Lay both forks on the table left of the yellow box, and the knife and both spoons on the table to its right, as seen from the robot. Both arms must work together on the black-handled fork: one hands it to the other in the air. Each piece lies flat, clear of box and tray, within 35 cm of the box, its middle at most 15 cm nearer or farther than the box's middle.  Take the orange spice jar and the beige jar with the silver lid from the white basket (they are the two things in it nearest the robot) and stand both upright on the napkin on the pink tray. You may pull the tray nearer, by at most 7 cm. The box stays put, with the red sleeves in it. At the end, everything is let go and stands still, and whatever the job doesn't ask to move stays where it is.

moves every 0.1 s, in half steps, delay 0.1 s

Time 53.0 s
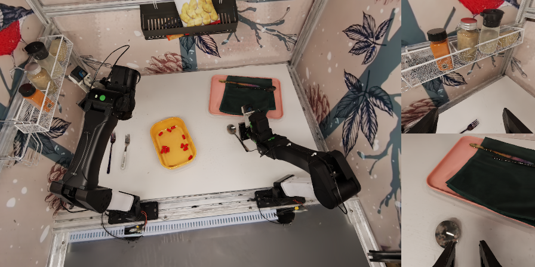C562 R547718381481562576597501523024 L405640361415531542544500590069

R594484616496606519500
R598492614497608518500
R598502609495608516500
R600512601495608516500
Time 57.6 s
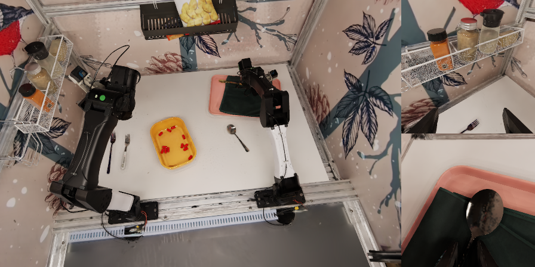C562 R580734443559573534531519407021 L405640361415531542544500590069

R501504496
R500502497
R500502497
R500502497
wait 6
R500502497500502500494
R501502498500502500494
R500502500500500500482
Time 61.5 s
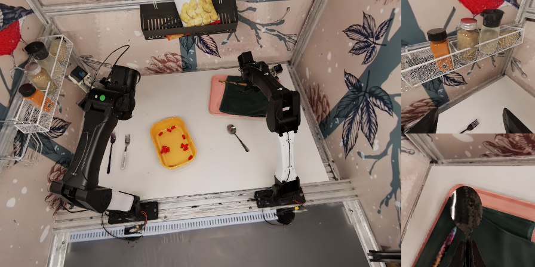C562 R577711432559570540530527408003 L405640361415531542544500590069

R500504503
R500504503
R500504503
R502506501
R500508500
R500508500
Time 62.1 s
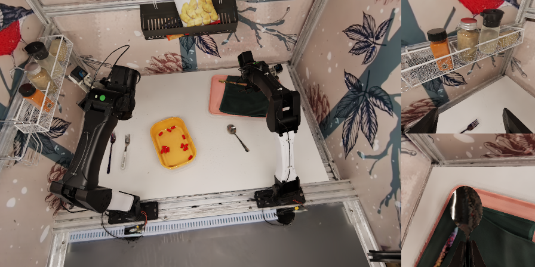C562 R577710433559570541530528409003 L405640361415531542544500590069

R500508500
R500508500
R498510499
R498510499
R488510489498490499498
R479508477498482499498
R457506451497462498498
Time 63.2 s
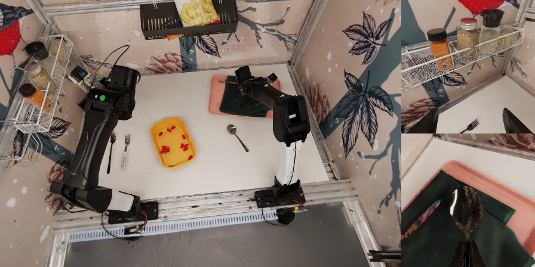C562 R568716417549572549556517419003 L405640361415531542544500590069

R383478429510402500498
R383492429508400499498
R381498422506398499498
R379504418506398499498
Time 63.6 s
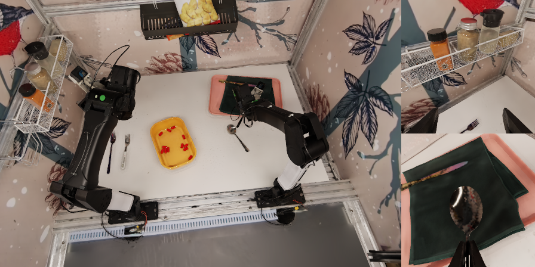C562 R553716402522572565588515454003 L405640361415531542544500590069

R378508416506396499498
R379516411506398502498
R380522410504398501498
R392524418505406504498
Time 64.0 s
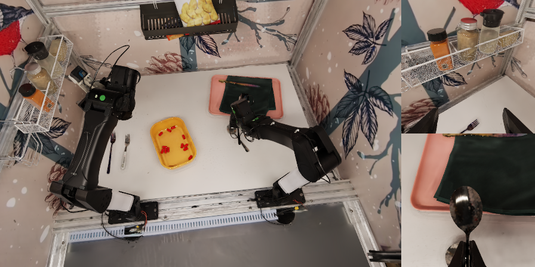C562 R538721386491575566599511501003 L405640361415531542544500590069

R400522427506416505498
R421526445507436508498
R436528458508450509498
R455530477507466510498
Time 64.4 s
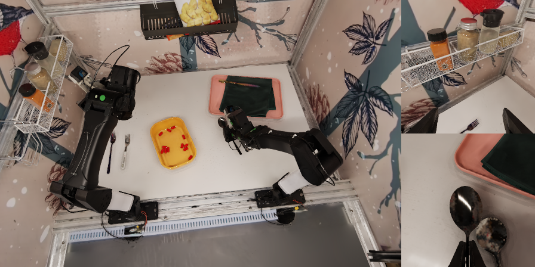C562 R527727375469577556592510538003 L405640361415531542544500590069

R468534486506478509498
R476530492504486508498
R479520495506490509498
R481512496506492509498
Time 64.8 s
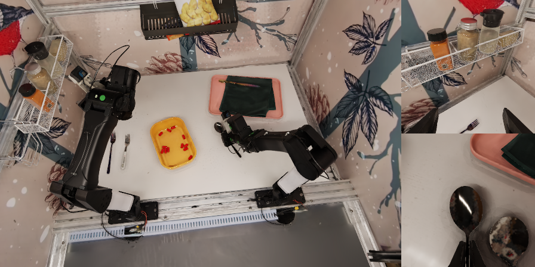C562 R524733373464577553588509546003 L405640361415531542544500590069

R482510494506494509498
R485506494503494510498
R485504494503494510498
R488502493501494508498
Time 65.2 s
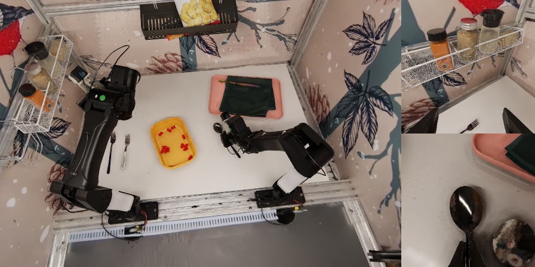C562 R524735374463576554588509547003 L405640361415531542544500590069

R489502492502496507498
R490504490501496506498
R490504490501496506498
R492504491501496506526
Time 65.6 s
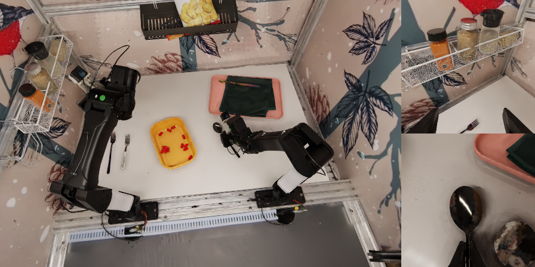C562 R523735374462575554587510548003 L405640361415531542544500590069

R492500494499498504526
R494498498500498503517
hold
hold
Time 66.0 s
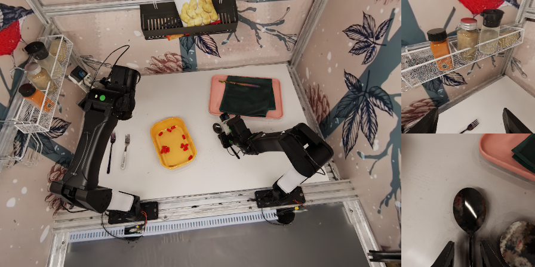C562 R522735373459573554586511549028 L405640361415531542544500590069

R502504497
R502504497
R504504498
R503502500
R504504498
R503502500
R503502500
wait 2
R501476498
R501452498
R507416518502496501507
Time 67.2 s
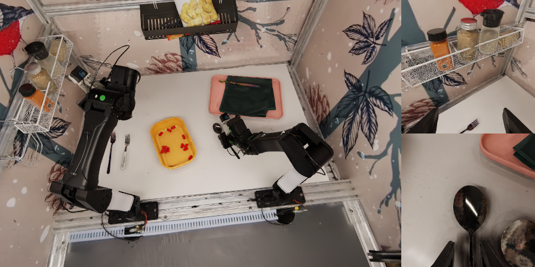C562 R522735372460575553586511549028 L405640361415531542544500590069

R506382542508492506507
R523394587514476508526
R548428620517462507523
R558464637518450503528
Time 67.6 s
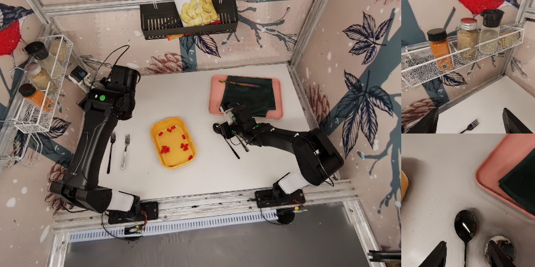C562 R525720382455570555584513552051 L405640361415531542544500590069

R548484637519438504517
R533488631522430507516
R529484633526426512509
R531490630528428513508
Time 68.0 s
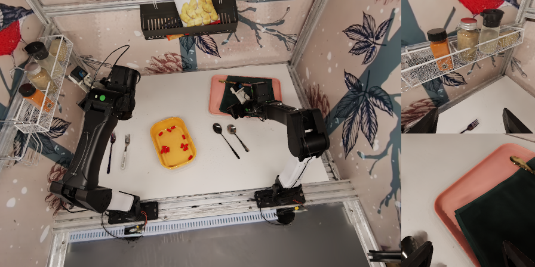C562 R537720408444566549572510569079 L405640361415531542544500590069

R533500624528430513500
R529508596522438511500
R524510572516444512500
R511506535507456510500
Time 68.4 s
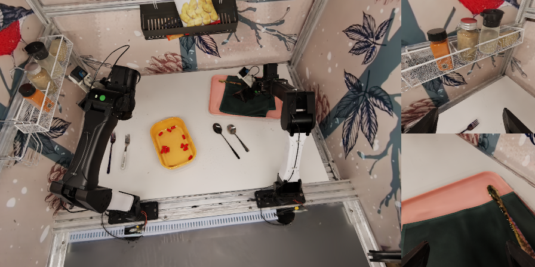C562 R545722433429558540550501587084 L405640361415531542544500590069

R505502514503466510500
R498500489497478508500
R497496483497484508500
R500496483495490506500
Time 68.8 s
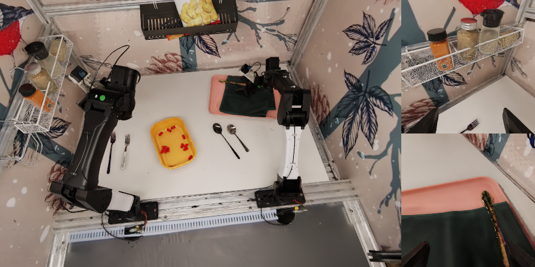C562 R546724439423555531537498593084 L405640361415531542544500590069

R501496488495494506500
R502496494498496506500
R504498495498498506500
R504498498
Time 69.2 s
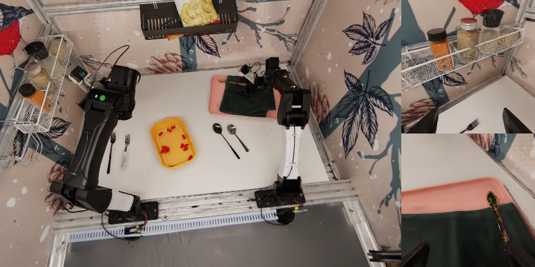C562 R545723437421554529534500594084 L405640361415531542544500590069

hold
hold
hold
hold
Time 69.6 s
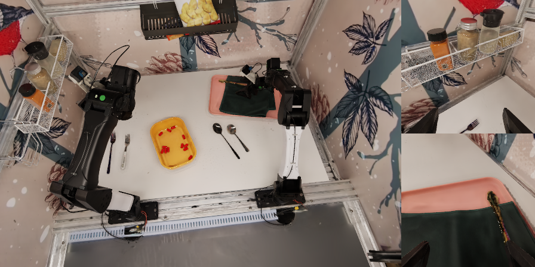C562 R546723437420553528534501594084 L405640361415531542544500590069

hold
R495514516
R494532532500498500500
R491548543
R487558538
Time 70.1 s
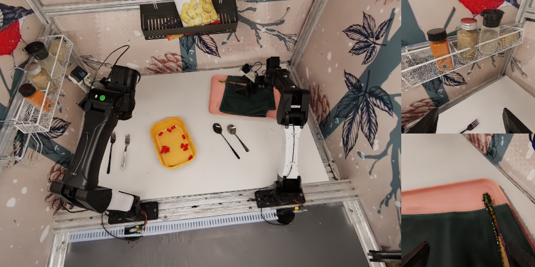C562 R546724440420552529534499594084 L405640361415531542544499590069

R488554523494498498500
R488540516
R490526510
R490520507
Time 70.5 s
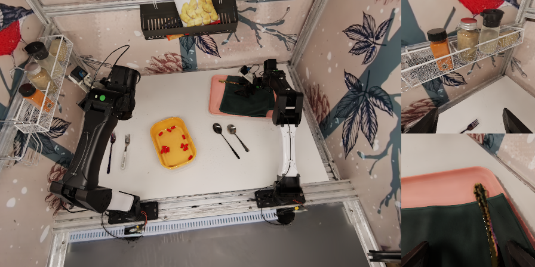C562 R546734446420553528534501594084 L405640361415531542544499590069

R488518506
R489520505
R487518501
R488516496
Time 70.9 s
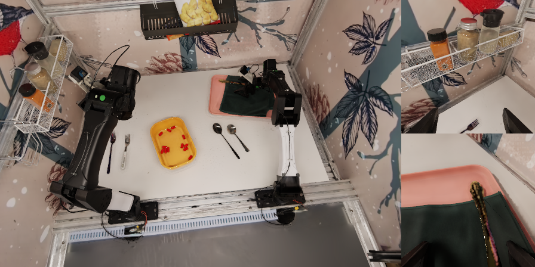C562 R546735448420552529534500594084 L405640361415531542544499590069

R488516496
R489516495
R489516495
R489516495
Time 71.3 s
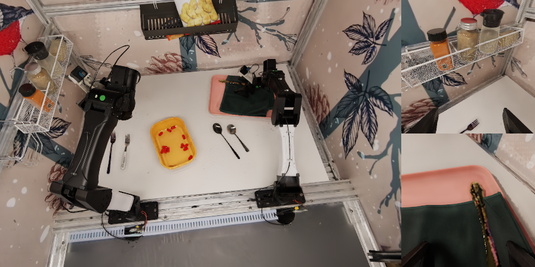C562 R546735448420552529533500594084 L405640361415531542544499590069

R491514496
R491514496
R492514497
R498514499
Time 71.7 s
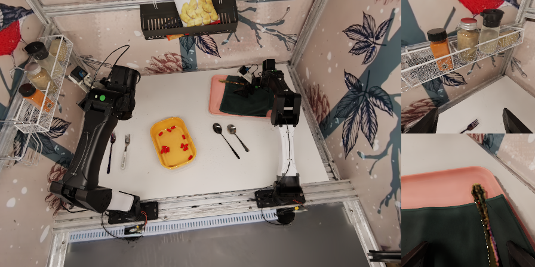C562 R545735448419552528533500595084 L405640361415531542544499590069

R503514500
R503514500
R503514500
R503512500
R503512500
R503512500
R503510500
R503510500
R503510500
R504510498
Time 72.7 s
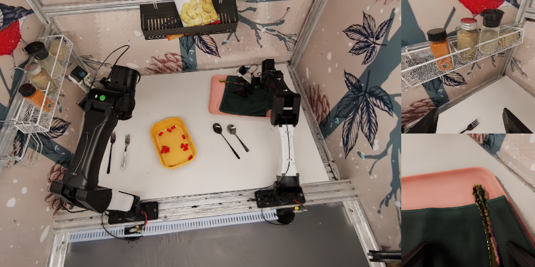C562 R544735448419552528532500595084 L405640361415531542544499590069

R504510498
R502510497
R502510497
R502510497
R502510497
R502510497
R501514498
R504518498
R504516498498500499460
R501516498498500499460
R504518498497500498460
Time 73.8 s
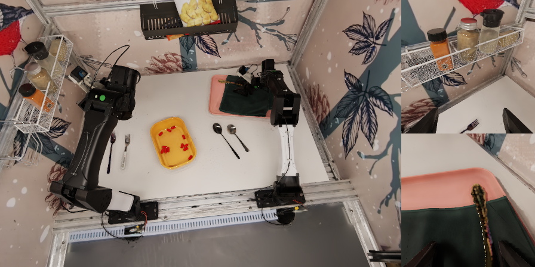C562 R544735448419551527532500595056 L405640361415531542544499590069

R507518498497502498460
R508518499498502496464
R510516500498502496485
R511518498496504495488
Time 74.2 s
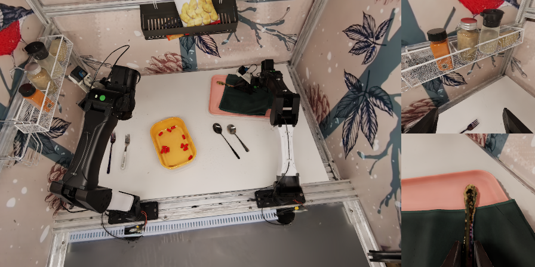C562 R543735448418550527531500595013 L405640361415531542544499590069

R511518498496504495488
R511518498496502495488
R508500496495504496490
R504482495496504495490
R503458492496502495490
R501434488496502495490
R501412481496502495490
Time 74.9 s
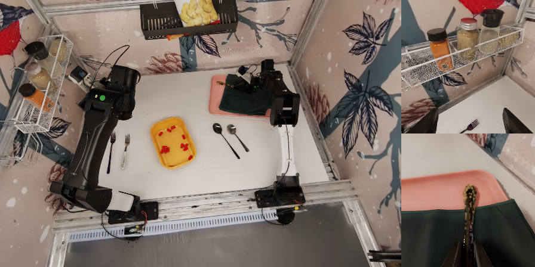C562 R543735448418551527531500595013 L405640361415531542544499590069

R501390476
R500386470502502501490
R500386470506500505490
R498376466516498509490
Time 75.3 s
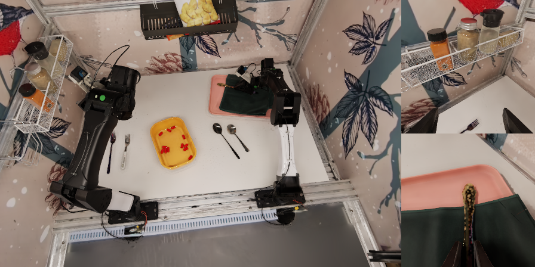C562 R544734444422557525534505594013 L405640361415531542544499590069

R497368470523498512490
R495362476528498513490
R494356488531496512490
R492358507534496515490
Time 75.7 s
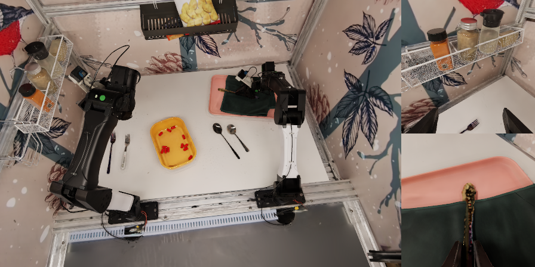C562 R545733436423560523534508594013 L405640361415531542544499590069

R492360514533496516490
R491360518533496516490
R491360518531496518490
R491360518531496518490
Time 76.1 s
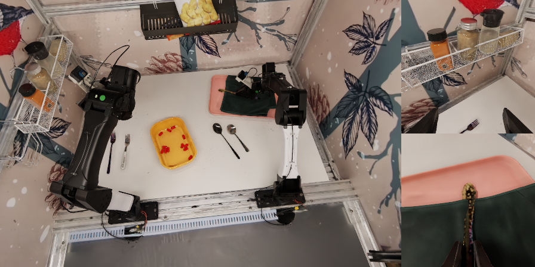C562 R545733435424560524535507594013 L405640361415531542544499590069

R490360517530496517490
R489366515529494518490
R488384509523494517490
R489412505517494515490
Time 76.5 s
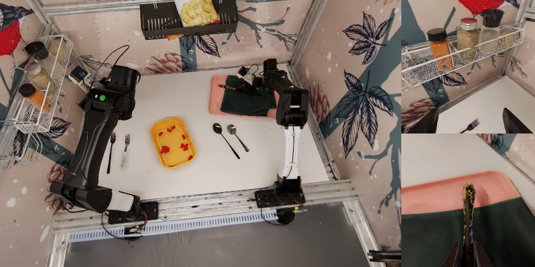C562 R544725437423557528534501594013 L405640361415531542544499590069

R492444501510494510490
R494470501505496506490
R497490500
hold
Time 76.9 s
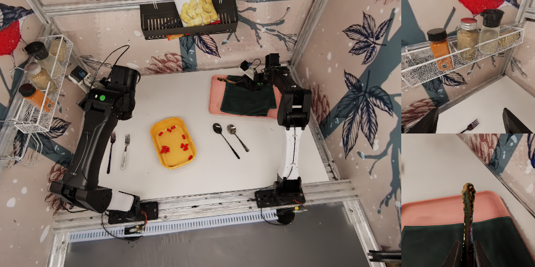C562 R543716438419551529532497595013 L405640361415531542544499590069

hold
hold
hold
R497502488500504497490 L478498499498496499500
R492502477500508497490 L458494496498490499500
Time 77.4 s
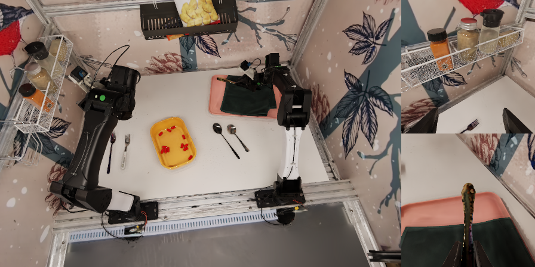C562 R542715437419550529532497595013 L405640361415531542544500590069

R481500449498516499490 L422490492500482497500
R473496435501522498490 L395486490498476496500
R455494415504530498490 L389484493499476494494
R443492409507536498490 L394482496499478494494
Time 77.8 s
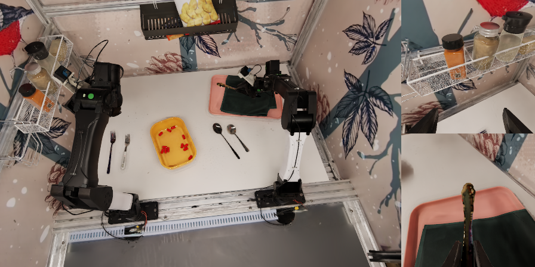C562 R541716426420551531538502593013 L391639358410532529531501595068

R439494398510544497490 L421484509501486496495
R441494402510550497490 L443492517500492497500
R445500403510556500490 L470500520
R448504405509560502490 L487500518
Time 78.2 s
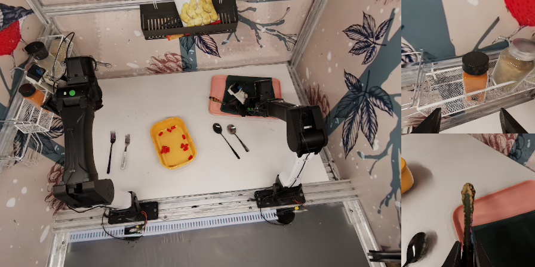C562 R529716401426554541550503587013 L378637356407533518520500598062

R455514405509564502490 L495498516
R459520408508566503490 L497498515
R466526411508568503490 L498498513
R471530414506570505490 L496498512
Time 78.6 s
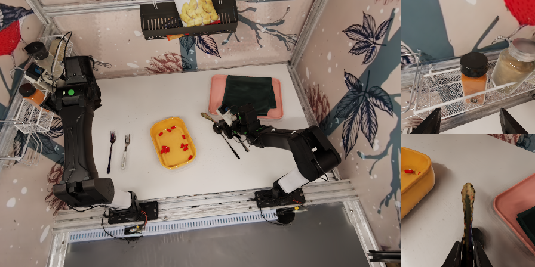C562 R516720377436556553564501577013 L377637357408534519520501598062

R486532438508566506490 L497498510
R499532457508564506490 L497500508
R515536489510556507490 L499500504
R524548505509546504490
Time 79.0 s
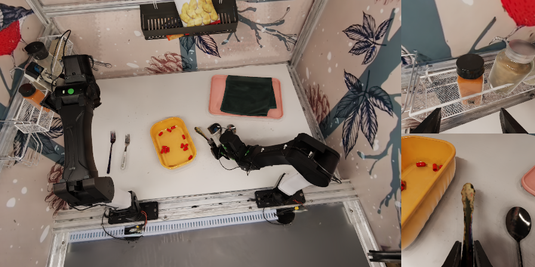C562 R507725360446557562576501564013 L377637358408534520521500598062

R528550513508536503490
R525540516509526504490
R518522516511520505490
R515516513511516505490
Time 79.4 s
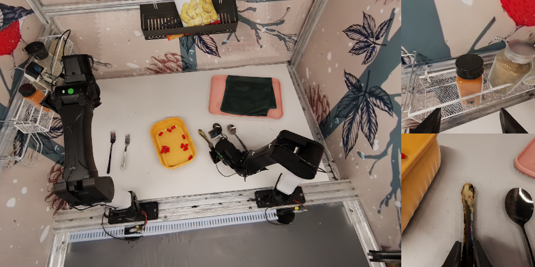C562 R509733360455557568584501555013 L377637359408534520521500598062

R515514511510514503490
R517518507509512502490
R519516504507510500490
R519512504506510499490
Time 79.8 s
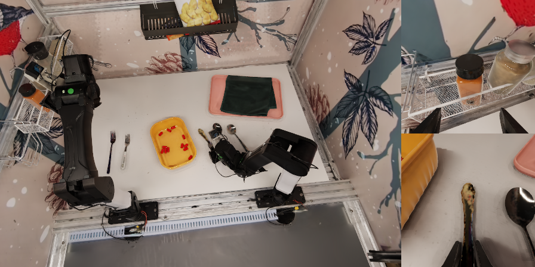C562 R508734361455555570585502553013 L377637359408534520521500598062

R518508503506510499490
R516510505506510499490
R518510506506510499490
R516510505507510498490
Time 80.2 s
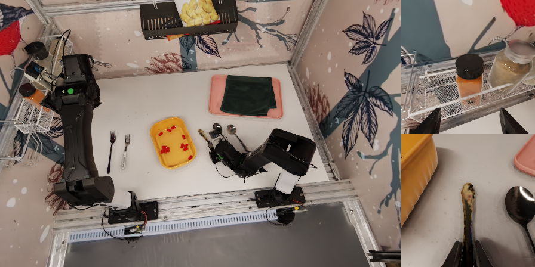C562 R508734361455555570585502553013 L377637359408534520521500598062

R518510503504510498522
R510504503504506498522
R508500503503504500517
R504504501
